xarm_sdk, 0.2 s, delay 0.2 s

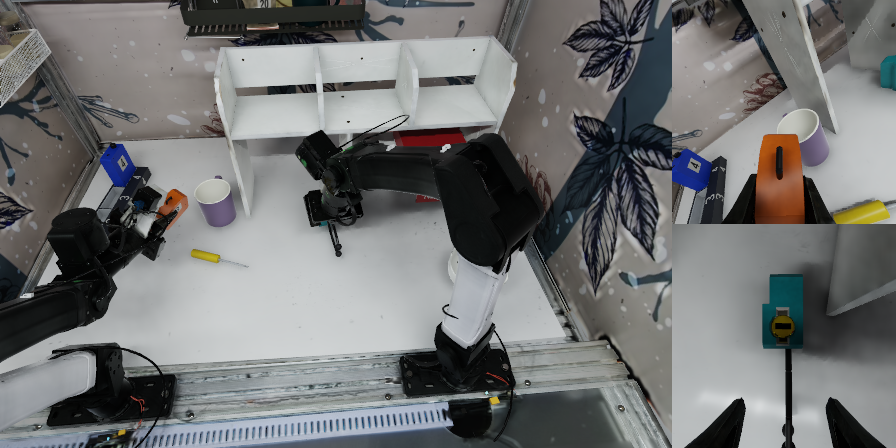R 330 -97 89, 41 9 -91, 17 -98 -2, 61. L 312 235 158, 90 -39 -21, -44 -79 -44, 28. Camera -227 -69 712, 65 -5 -76, -8 -100 -1
right.set_servo_cartesian([330.1, -97.1, 89.5, -178.7, -24.7, 9.3])
right.set_gripper_position(519)
left.set_servo_cartesian([311.6, 235.0, 158.3, -115.4, -61.1, -90.7])
left.set_gripper_position(238)

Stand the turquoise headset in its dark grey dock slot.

right.set_servo_cartesian([345.0, -91.1, 84.9, -180.5, -30.3, 10.7])
right.set_gripper_position(509)
left.set_servo_cartesian([336.3, 282.6, 151.6, -135.8, -68.5, -65.8])
left.set_gripper_position(0)
